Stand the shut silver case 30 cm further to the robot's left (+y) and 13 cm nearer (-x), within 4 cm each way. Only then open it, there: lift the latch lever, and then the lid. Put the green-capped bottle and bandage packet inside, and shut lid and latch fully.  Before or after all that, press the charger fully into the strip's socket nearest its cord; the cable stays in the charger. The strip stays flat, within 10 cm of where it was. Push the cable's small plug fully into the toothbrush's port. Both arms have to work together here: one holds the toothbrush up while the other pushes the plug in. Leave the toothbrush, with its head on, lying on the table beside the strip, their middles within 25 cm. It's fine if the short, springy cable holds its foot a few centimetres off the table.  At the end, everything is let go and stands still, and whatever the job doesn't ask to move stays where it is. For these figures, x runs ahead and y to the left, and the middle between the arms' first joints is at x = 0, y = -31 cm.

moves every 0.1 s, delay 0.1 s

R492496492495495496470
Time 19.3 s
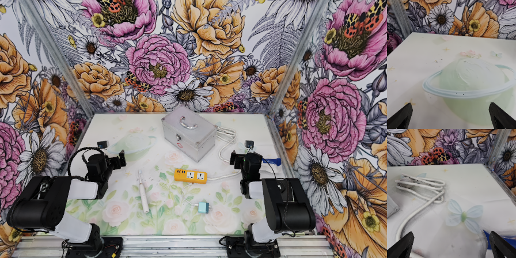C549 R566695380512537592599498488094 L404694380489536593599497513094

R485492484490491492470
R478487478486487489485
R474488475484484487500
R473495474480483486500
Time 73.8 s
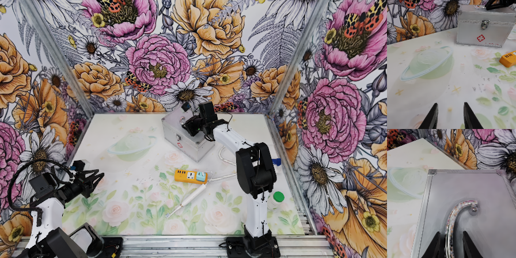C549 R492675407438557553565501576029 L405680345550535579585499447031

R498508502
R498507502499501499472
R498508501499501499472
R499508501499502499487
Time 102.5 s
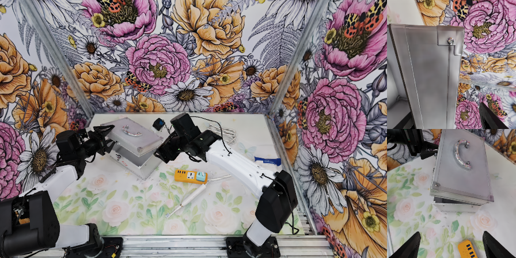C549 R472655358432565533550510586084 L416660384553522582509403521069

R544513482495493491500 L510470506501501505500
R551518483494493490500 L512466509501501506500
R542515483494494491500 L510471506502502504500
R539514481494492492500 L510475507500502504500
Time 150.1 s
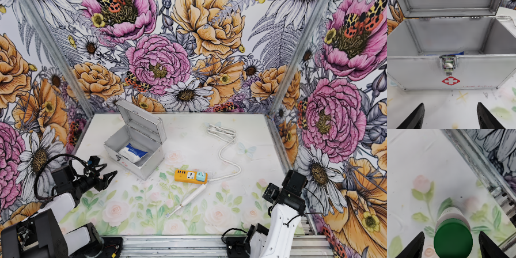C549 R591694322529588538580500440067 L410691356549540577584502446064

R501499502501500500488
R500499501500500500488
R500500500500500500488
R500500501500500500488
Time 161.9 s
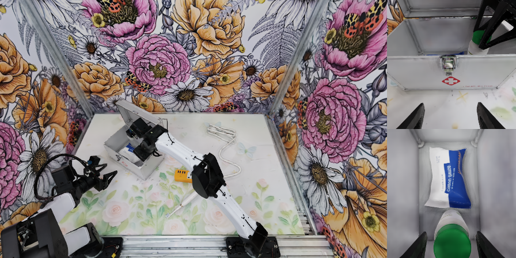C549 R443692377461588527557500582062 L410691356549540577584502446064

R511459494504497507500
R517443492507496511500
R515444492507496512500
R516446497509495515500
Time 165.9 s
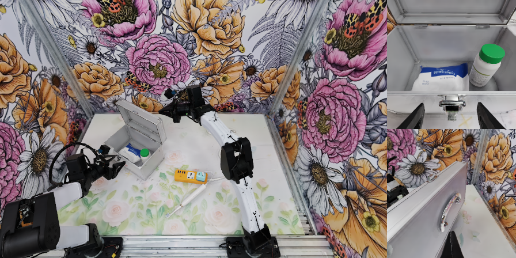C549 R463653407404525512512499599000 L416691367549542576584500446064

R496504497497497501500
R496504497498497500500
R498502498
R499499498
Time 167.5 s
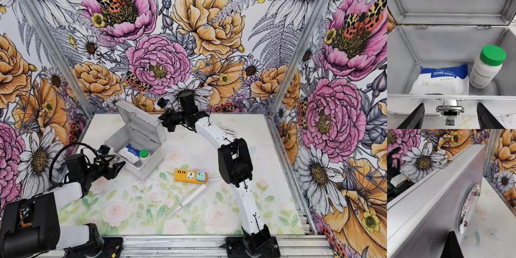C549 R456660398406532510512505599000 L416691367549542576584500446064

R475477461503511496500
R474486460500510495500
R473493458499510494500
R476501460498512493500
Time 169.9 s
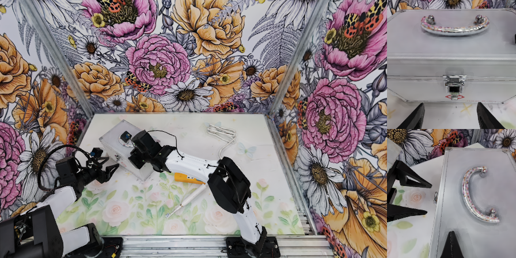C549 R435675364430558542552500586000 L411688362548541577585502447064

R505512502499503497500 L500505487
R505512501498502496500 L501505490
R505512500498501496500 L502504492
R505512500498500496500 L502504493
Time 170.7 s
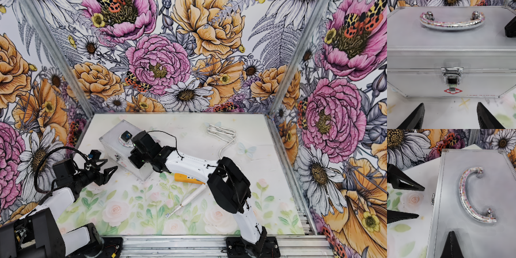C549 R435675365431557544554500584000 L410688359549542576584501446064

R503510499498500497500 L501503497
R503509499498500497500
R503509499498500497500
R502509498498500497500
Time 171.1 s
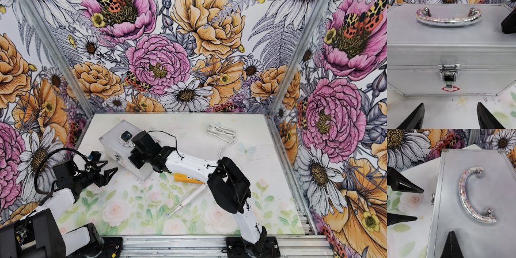C549 R435675365431557544554500584000 L411689358550542576584500445064

R502510498498500497500
R502510498498500497500
R503509498498500497500
R503509498498500497500
R503509498498500497500
R502509498498500497500
R503509498498500497500 L501496503500500499460
R503509499498500497500 L502492505501500499460
R503509499498500497500 L503488507501501499460
R502509498498500497500 L503484509502501499475
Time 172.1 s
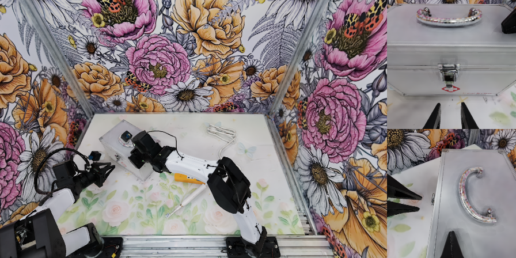C549 R435675365431557544554500584000 L411689358550542576584500445019

R502509498498500497500 L502484509502500499488
R502509498498500497500 L502487507
R503510499498500497500 L502490505
R503510499498500497500 L502491505
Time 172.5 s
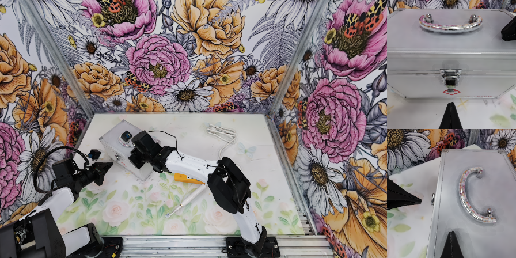C549 R435675365431557544554500584000 L411687359550541576584499445000

R503509498498500497500 L504495509
R502509498498500497500 L506499513
R502509498498500497500 L506503515
R502509498498500497500 L503506516
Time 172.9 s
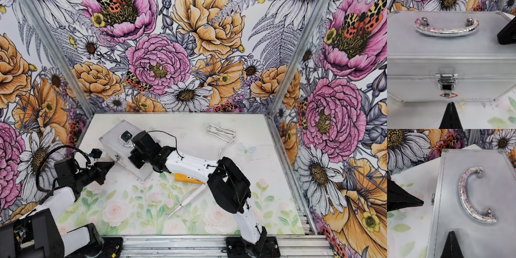C549 R435675365431557544554500584000 L413687360552541575582498443000

R502510498498500497500 L500505513502498502500
R503509499498500497500 L499505511502497502500
R503509499498500497500 L499507510501497501500
R503509498498500497500 L501508508
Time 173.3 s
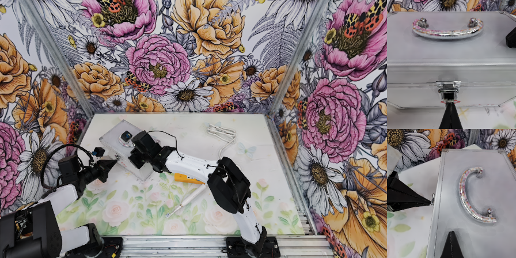C549 R435675365431557544554500584000 L414688363552540576582500443000

R502509498498500497500 L502509508
R502509498498500497500 L502508508
R503509498498500497500 L502507508
R502509498498500497500 L500506506
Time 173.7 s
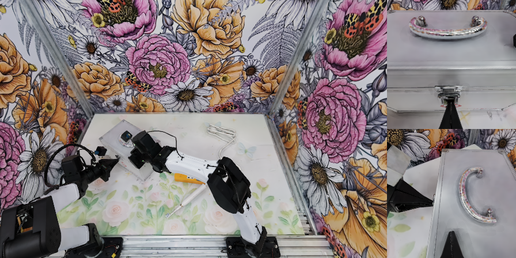C549 R435675365431557544554500584000 L415689365552539576583500444000

R503509498498500497500 L500505504
R503509498498500497500 L499504503
R503509498498500497500 L499504503
R503509498498500497500 L499503503
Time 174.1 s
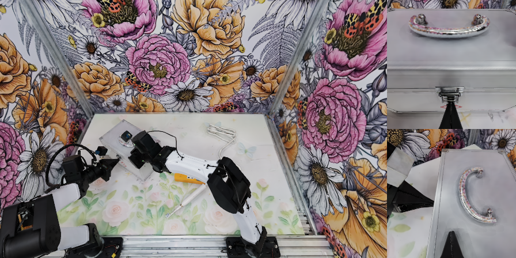C549 R435675365431557545554500584000 L415690366551540576583500444000

R502509498498500497500 L500502502
R502509498498499497500
R502509497498499497500
R502509497498499498500
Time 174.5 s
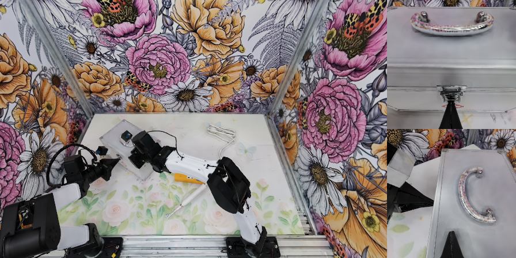C549 R435675366431557545555500584000 L415690366550540577584500445000

R502509497498499498500
R502509497498499498500
R502509497498499498500
R501509496498499498500
R502509496498499498500
R502509497498499498500
R502509497498499498500
R502509497498499498500
R501496497 L492498488500501500540
R501483497498499499500 L484496476500501500540
R508472492499499500540 L479493465500501500535
R516461486500498501540 L477491458500502500511
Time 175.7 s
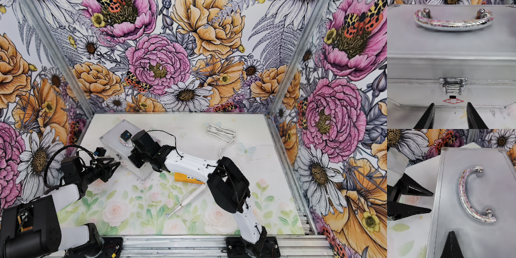C549 R435675366433559545556499583008 L412690364549540577585500447042

R524456478500497504534 L490495467499504499506
R526453470501496505511 L502500477498506498500
R524450472503496508505 L508500487499506497500
R511451480505495510500 L506496492500504498500
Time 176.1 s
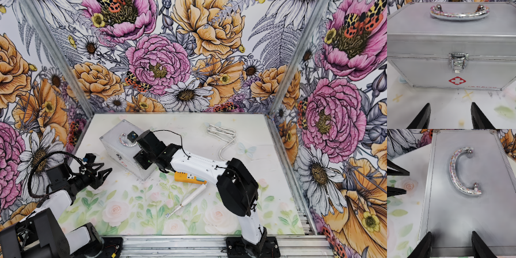C549 R446675362440567544558499581050 L406689356547542578585501448049

R505448485506495512500 L503495495501503499500
R499440489508495515500 L502494496501503499500
R492429493511495519500 L502494498502502499500
R486420498513495522500 L500493500
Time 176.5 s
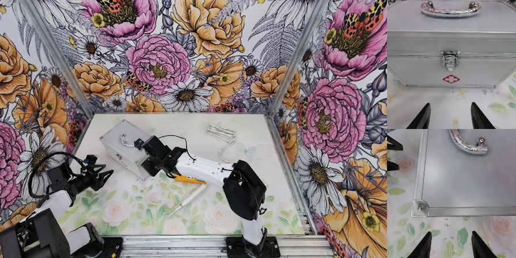C549 R454682356447575539558499581050 L408690355551542575583499445049

R481420501513495523500 L498494501
R480425501513495522500 L497496501
R480426502513495522500 L498498501
R480426502513495522500
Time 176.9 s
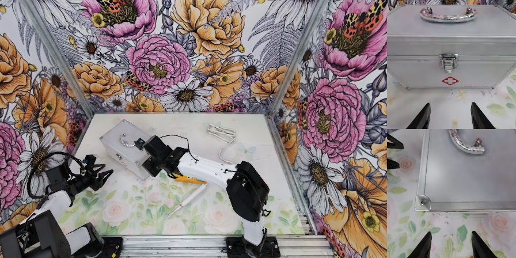C549 R455680356446575539558499582050 L408688354551540576583500444049

R480429502512496522500
R486436501511497519500
R491450500509498515500
R496465501507499511500
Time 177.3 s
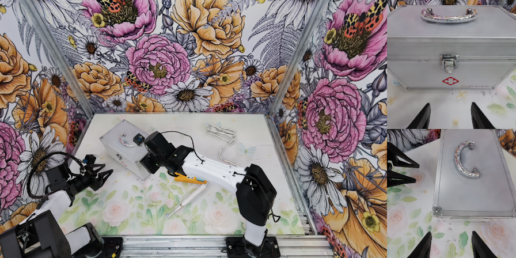C549 R453670355438567541556500583050 L408688354551540576583500444049

R498477501505500508500
R500485500504500506500
R502488499503500505500
R503489499503500505500
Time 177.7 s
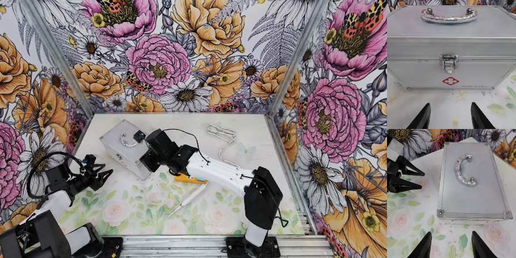C549 R454663354435563542555500584050 L408688354551540576583500444049

R501488500503500505500
R499489502503500505500
R497491503503500504500
R497493504503501504500
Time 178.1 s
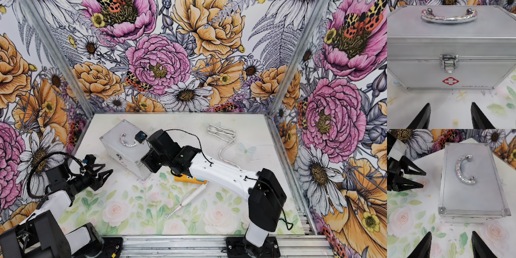C549 R455662352434562542554501584050 L408688354551540576583500444049

R497492504503501504500
R497493504503501504500
R497492504503501504500
R497493503503501503500
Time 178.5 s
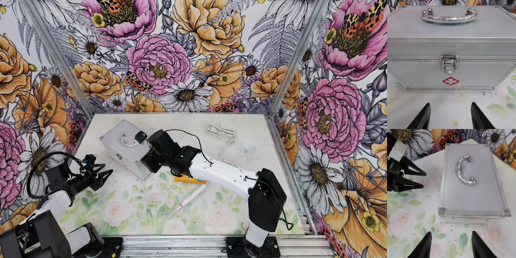C549 R455661353433561543554501584050 L408688354551540576583500444049

R498494503502501502500
R499497502
hold
hold
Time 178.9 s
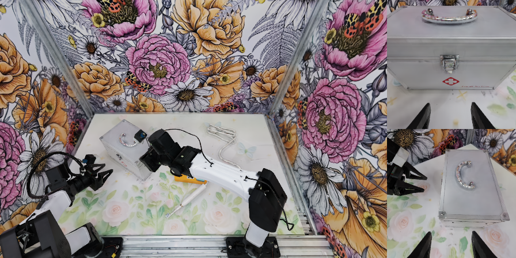C549 R454660353432559544554501584050 L408688355551540576583500444049

hold
hold
hold
hold
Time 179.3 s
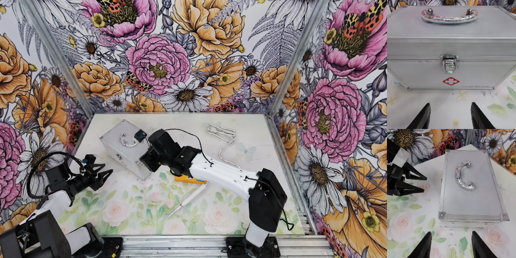C549 R454660353432558544554500584050 L408688355551540576583500444049

hold
hold
hold
hold
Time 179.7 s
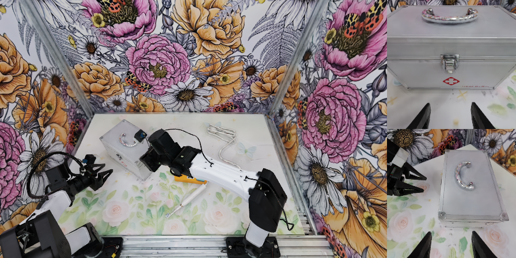C549 R454660353432558544555500584050 L408688355551540576583500444049

hold
hold
hold
hold
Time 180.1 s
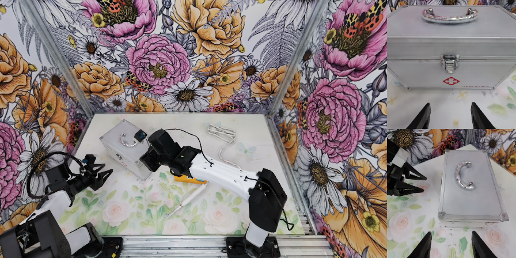C549 R454660353432558544555500584050 L408688355551540576583500444050

done
